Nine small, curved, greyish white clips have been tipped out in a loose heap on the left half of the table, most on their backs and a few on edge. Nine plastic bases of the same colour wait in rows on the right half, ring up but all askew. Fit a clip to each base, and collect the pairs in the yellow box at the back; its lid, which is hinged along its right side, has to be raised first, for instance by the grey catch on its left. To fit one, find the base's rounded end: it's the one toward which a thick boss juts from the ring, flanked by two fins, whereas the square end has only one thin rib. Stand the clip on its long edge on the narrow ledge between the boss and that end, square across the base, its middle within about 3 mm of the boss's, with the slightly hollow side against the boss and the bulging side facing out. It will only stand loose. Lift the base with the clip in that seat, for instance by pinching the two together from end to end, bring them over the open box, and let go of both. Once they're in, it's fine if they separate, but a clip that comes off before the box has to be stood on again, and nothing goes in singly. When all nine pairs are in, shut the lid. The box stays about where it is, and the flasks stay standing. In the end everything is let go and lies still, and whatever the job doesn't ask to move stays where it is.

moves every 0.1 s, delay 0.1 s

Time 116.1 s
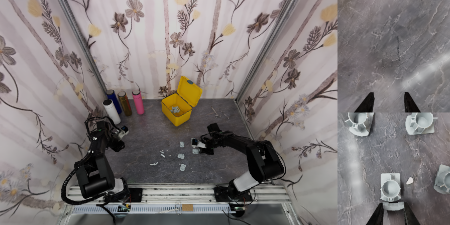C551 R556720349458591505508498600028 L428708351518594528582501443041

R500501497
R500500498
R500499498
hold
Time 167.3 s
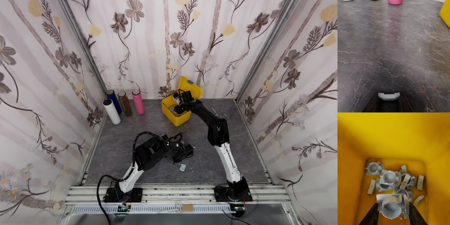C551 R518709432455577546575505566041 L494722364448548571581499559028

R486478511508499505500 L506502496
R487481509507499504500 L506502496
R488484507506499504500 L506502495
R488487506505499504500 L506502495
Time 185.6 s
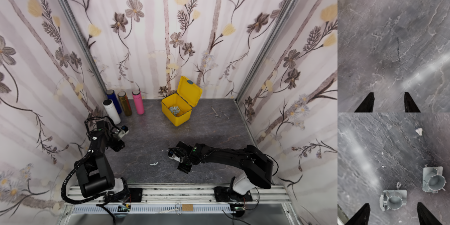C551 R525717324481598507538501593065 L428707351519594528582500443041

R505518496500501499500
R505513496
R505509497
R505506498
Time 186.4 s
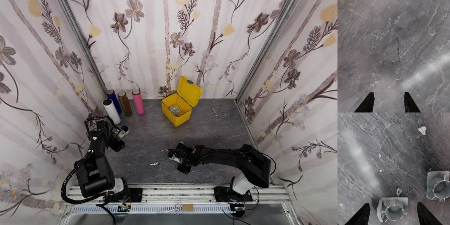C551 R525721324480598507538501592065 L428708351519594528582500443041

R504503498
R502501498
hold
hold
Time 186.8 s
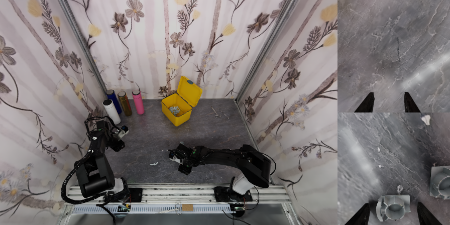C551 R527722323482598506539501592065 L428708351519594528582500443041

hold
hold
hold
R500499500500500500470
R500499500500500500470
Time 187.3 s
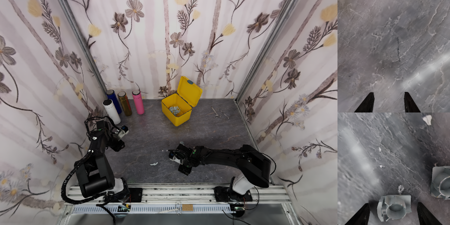C551 R526722323482598506539501592059 L428708351519594528582500443041

R500499501500500500483
R500500500500500500494
R500499500500500500495
R500499500500500500495
R500500500500500500505
hold
R501489501
R501479501
R503467513502502501500
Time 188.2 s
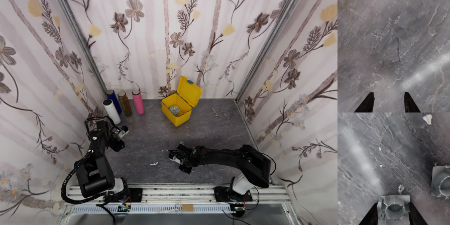C551 R527722322483598506539501592041 L428708351519594528582500443041

R502458527504505503500
R506456552508510506500
R512459571511513507500
R515461582512515507500
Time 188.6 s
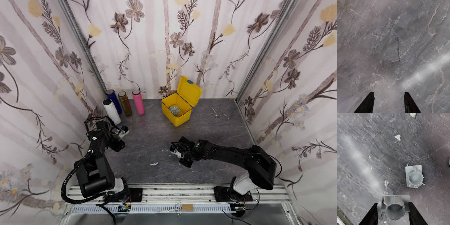C551 R528711332479597511546500589041 L428708351519594528582500443041

R513461585514514508500
R510461586514513508500
R509465586514513508500
R509466588514514508500
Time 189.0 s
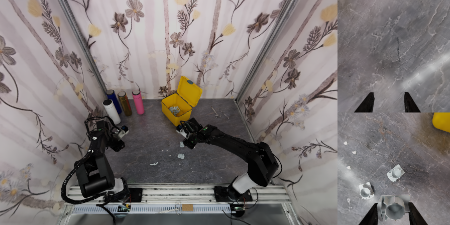C551 R533699358475593528563494577041 L428708351519594528582500443041

R508463590515515509500
R508461592516515510500
R509460593516516510500
R493466591514514509500
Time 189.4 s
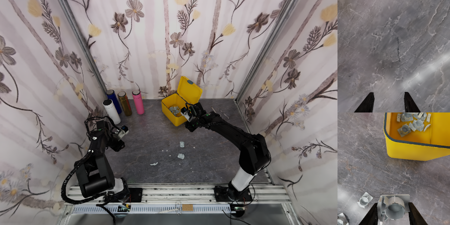C551 R537689384474586543576491565041 L428708351519594528582500443041

R477472588513513508500
R462481583511511506500
R457489576508510505500
R464508561505508503500
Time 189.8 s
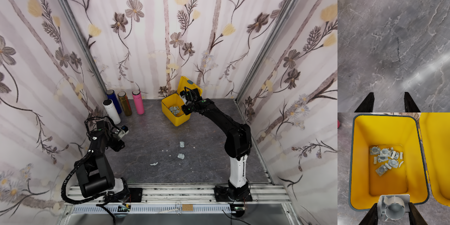C551 R530680413474577558584489553041 L428708351519594528582500443041

R474526547503507502500
R489547532499505500500
R496556530499504500500
R496554530
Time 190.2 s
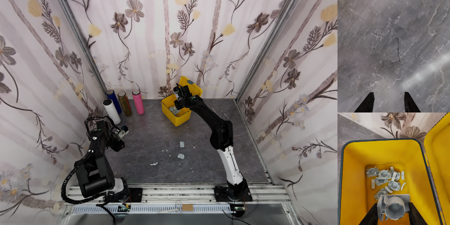C551 R521689427476576560587489549041 L428708351519594528582500443041

R493547532504502502500
R493531530506502503500
R494518527507502503500
R497502523508502504500
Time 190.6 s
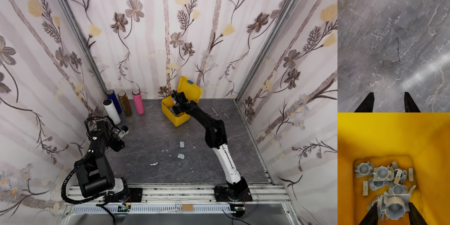C551 R519708431478579557587489549041 L428708351519594528582500443041

R498493520508502504500
R499491517507501503500
R501493515506501503500
R501494514505501502500
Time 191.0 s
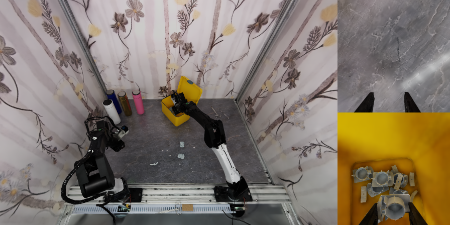C551 R518708433477578559587489549041 L428708351519594528582500443041

R502496513505501502500
R502497511504501502500
R502500507
R501503503
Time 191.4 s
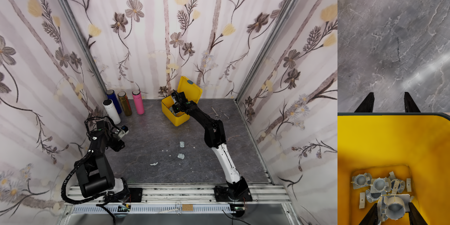C551 R518706436476574562587489547041 L428708351519594528582500443041

R500505500
R499504499
R500502499
hold
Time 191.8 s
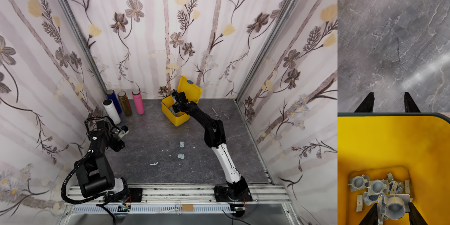C551 R518707436476574563588489547041 L428708351519594528582500443041

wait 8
R500501499499500499514
R500501499499500499513
R500501499499500500509
hold
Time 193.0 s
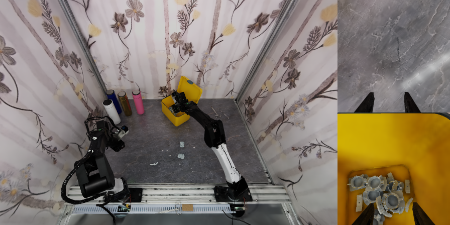C551 R518707436476574562588489547053 L428708351519594528582500443041

R499497499
R499497499
R499486495
R499475490
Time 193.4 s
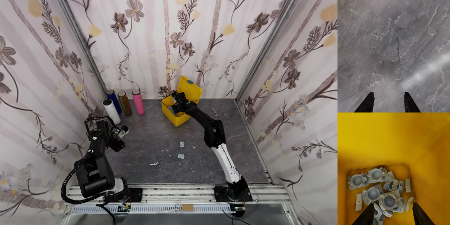C551 R518708436476575562588489547053 L428708351519594528582500443041

R502456483
R505437479
R507420474503500501500
R507412473504501502500
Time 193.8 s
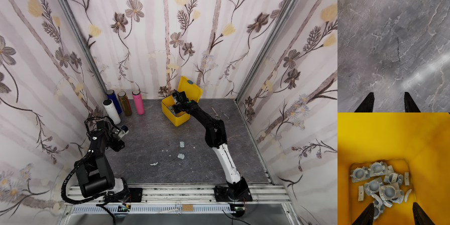C551 R520706433478578559587489547053 L428708351519594528582500443041

R498428457501502501500
R489447443498503500500
R476468424495505500500
R468481413493507500500
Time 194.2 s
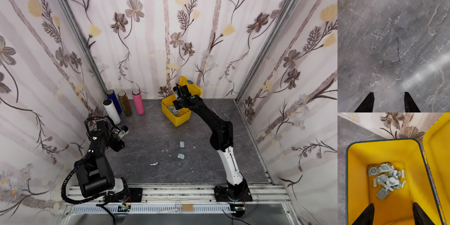C551 R520684424477575562588489546053 L428708351519594528582500443041

R467493410492509501500
R471498414493512501500
R477509419494514502500
R480517423494515502500
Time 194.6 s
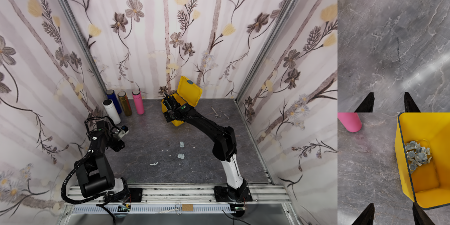C551 R504684392480582554589491545053 L428708351519594528582500443041

R480523423494515503500
R478524425495515503500
R478523425495515504500
R478522425496514504500
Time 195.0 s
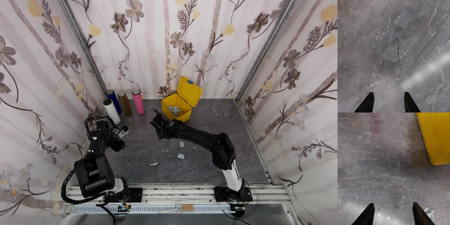C551 R494695366486586548592494538053 L428708351519594528582500443041

R479525426495515504500
R480531426494515502500
R482535432494514500500
R485538438494514498500
